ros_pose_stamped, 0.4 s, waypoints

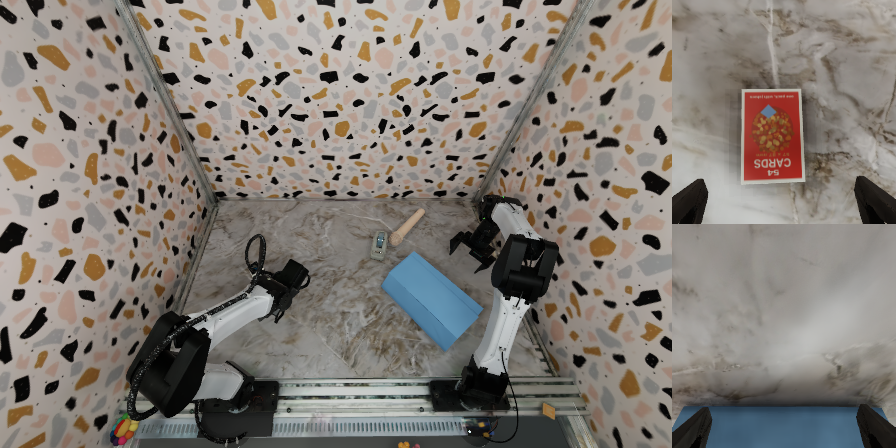R 387 -391 74, -12 16 -98, -76 -65 -1, 93. L 260 251 74, 44 33 -83, 66 -75 5, 94. Camera -123 59 882, 64 -1 -77, -1 -100 1
right_pose: {position: {x: 0.3869, y: -0.3913, z: 0.0740}, orientation: {x: -0.903, y: 0.418, z: 0.091, w: 0.047}}
right_gripper: {position: 0.0935}
left_pose: {position: {x: 0.2597, y: 0.2506, z: 0.0740}, orientation: {x: -0.894, y: -0.342, z: -0.279, w: 0.080}}
left_gripper: {position: 0.0937}

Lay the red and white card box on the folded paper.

right_pose: {position: {x: 0.3865, y: -0.3910, z: 0.0749}, orientation: {x: -0.902, y: 0.419, z: 0.090, w: 0.045}}
right_gripper: {position: 0.0940}
left_pose: {position: {x: 0.2617, y: 0.2586, z: 0.0600}, orientation: {x: -0.894, y: -0.339, z: -0.276, w: 0.099}}
left_gripper: {position: 0.0940}
